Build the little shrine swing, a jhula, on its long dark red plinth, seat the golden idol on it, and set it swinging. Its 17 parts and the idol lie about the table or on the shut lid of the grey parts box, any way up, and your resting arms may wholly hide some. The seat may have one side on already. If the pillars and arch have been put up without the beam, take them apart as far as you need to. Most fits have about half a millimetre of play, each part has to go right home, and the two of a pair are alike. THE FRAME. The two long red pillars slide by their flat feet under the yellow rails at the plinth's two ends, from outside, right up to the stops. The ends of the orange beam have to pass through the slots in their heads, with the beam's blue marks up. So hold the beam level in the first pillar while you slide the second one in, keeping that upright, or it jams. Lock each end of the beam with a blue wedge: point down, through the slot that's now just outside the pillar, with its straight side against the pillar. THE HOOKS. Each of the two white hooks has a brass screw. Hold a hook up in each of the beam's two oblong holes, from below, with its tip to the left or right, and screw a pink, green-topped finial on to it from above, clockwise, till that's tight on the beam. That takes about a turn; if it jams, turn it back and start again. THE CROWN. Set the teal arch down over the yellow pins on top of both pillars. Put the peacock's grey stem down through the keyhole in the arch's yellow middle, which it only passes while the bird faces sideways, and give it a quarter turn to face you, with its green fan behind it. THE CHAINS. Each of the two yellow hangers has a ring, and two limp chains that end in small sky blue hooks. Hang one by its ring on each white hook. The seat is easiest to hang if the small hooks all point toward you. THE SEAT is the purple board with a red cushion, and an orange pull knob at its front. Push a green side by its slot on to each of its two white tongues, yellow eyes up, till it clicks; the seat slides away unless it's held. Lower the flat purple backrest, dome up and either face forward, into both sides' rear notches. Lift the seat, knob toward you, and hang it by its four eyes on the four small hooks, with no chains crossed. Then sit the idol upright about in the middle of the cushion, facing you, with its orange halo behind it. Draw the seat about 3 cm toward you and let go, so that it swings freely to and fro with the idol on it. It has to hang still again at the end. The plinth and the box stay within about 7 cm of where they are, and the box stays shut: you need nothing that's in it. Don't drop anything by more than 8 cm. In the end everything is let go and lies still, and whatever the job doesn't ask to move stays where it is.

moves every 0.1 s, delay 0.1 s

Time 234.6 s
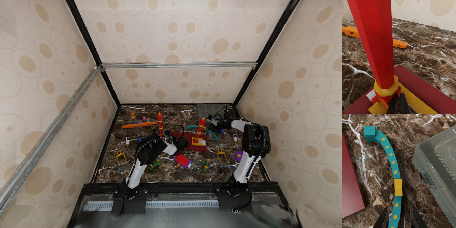C551 R578711389448576538553494585025 L486714373450529581585499553000

L495494504500503495500
L495494504500503495500
L495494503500503495500
L496494504500503495500
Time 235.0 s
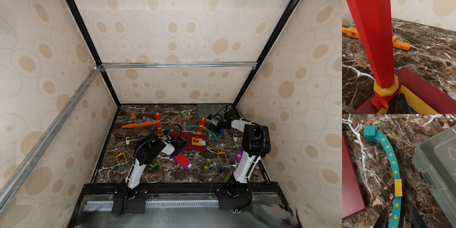C551 R578711389448576538553494585025 L483714373450529581585500553000

L496494503500503495500
L497494503500502495500
L498494502500502495500
L501495502500502495500
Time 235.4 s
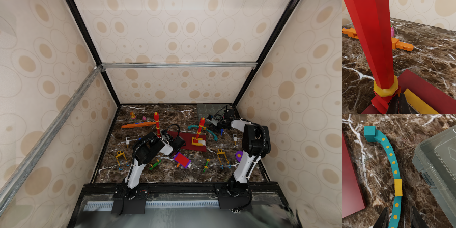C551 R578711389448576538553494585025 L481714373449529581585500553000

L501495501499503495500
L501497500499502496500
L500500500499502497500
L498503499499502499500
L498502499
L499502499
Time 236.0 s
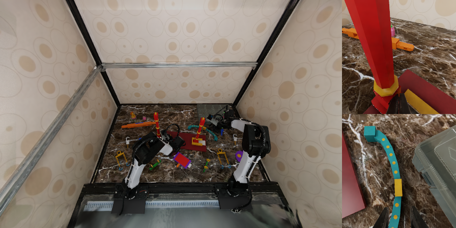C551 R578711389448576538553494585025 L481714373450530581585501552000

hold
hold
hold
L501496496500500499500
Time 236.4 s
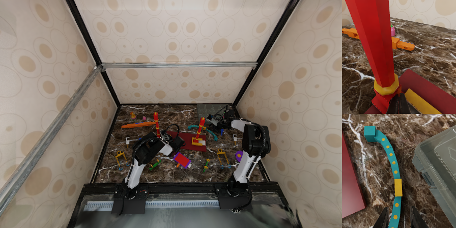C551 R578711389448576538553494585025 L480714373450530581585501552000

L503491493500499501500
L506485486500499503500
L509478481501498503500
L513468477502499502500
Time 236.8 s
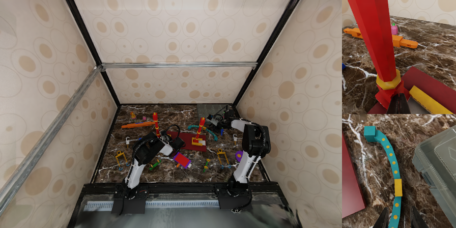C551 R578711389448576538553494585025 L480714370448530580585506553000

L513462476
L513459478504500499500
L513460480505500498500
L512468485506502496514
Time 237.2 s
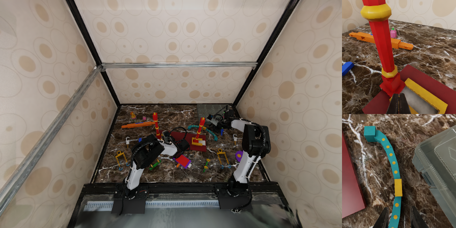C551 R578711389448576538553494585025 L487705364449530581585504552001

L511475490507504495508
L505482496506506494512
L500486501505508494506
L500487503505510496515
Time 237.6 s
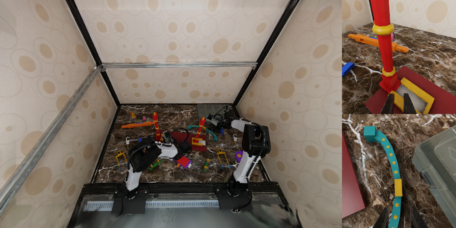C551 R578711389448576538553494585025 L486702361455528585588499547017

L504486505505511496511
L505485507505512496516
L505485507504514496511
L505484506505516496516
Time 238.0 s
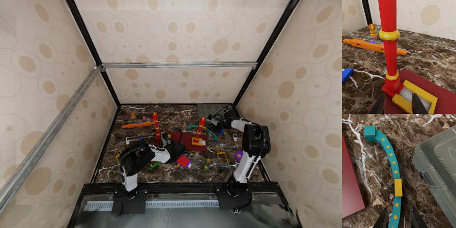C551 R578711389448576538553494585025 L484701361462526589592499540035

L506482507505517495511
L508480507506519495513
L509478507507521495507
L509477506508526495500
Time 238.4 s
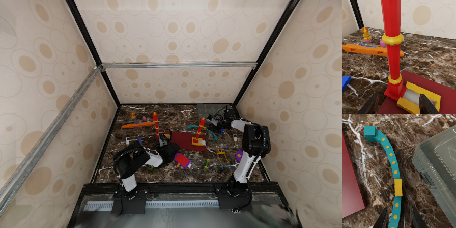C551 R578711389448576538553494585025 L481700361474525593596500527053

L508476505509529496500
L506476505510528496500
L508475504510526496500
L510475503510523496500
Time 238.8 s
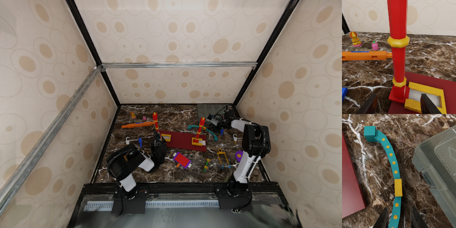C551 R578711389448576538553494585025 L476700362492524597600502508053

L513475502509519495500
L513478502508514495500
L511481502507510495500
L506485502505507496500
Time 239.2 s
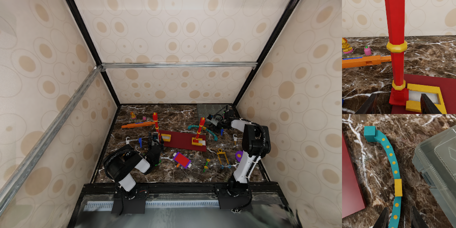C551 R578711389448576538553494585025 L476698362503522598600503497053

L502487501505505496500
L501487501505504496500
L504486501505504496500
L507485501505504495500
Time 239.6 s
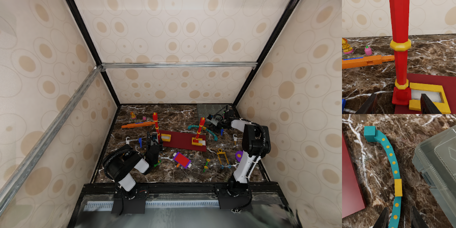C551 R578711389448576538553494585025 L474699362502523597600504497053

L509484502505504495500
L508484502505504495500
L508485501505504495500
L509485501505504495500
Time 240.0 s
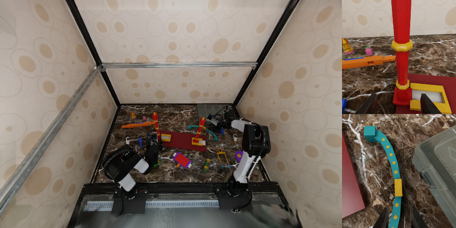C551 R578711389448576538553494585025 L474699362503522597600504497053

L508487501504504495500
L506490501504503496500
L504493501503502498500
L502497501
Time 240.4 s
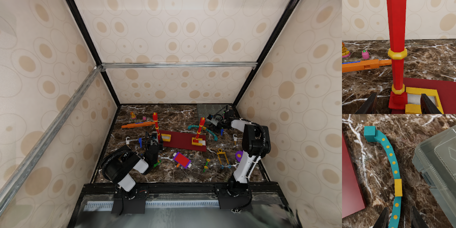C551 R578711389448576538553494585025 L476695362506518598600500494053

hold
L500502500
L500504500
L500504500
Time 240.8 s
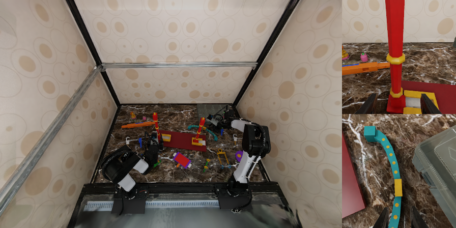C551 R578711389448576538553494585025 L476695362507517598600499493053

L500504499
L499502499
L499501500
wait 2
L502501506500501499500
L505500513501503499500
